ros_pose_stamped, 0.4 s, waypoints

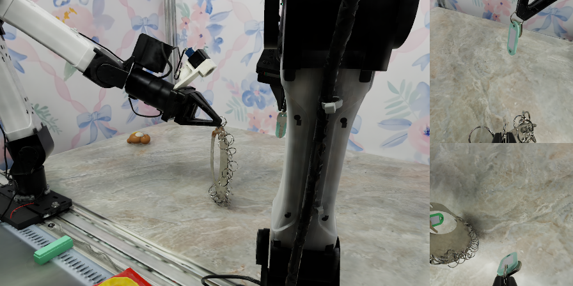R 257 -155 233, 37 30 -88, 33 -93 -17, 2. L 234 -15 186, 28 -89 -37, -94 -33 8, 2. Camera -304 -423 361, 76 57 -31, 60 -80 -1
right_pose: {position: {x: 0.2568, y: -0.1547, z: 0.2326}, orientation: {x: -0.958, y: -0.146, z: -0.213, w: 0.122}}
right_gripper: {position: 0.0021}
left_pose: {position: {x: 0.2338, y: -0.0151, z: 0.1859}, orientation: {x: 0.687, y: -0.459, z: 0.439, w: 0.352}}
left_gripper: {position: 0.0020}

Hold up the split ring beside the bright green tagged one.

right_pose: {position: {x: 0.2567, y: -0.1547, z: 0.2326}, orientation: {x: -0.959, y: -0.146, z: -0.212, w: 0.122}}
right_gripper: {position: 0.0000}
left_pose: {position: {x: 0.2290, y: -0.0246, z: 0.2229}, orientation: {x: 0.640, y: -0.442, z: 0.511, w: 0.365}}
left_gripper: {position: 0.0000}
